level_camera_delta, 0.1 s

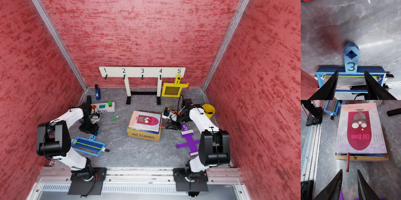R 114 738 386, -70 72 1, 15 13 98, 30. L -408 828 372, -4 99 -12, 97 1 -24, 61. Camera 881, 0 77 63, 100 0 0

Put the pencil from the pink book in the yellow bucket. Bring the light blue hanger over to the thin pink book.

R498493494497500503499 L498498493496500500499
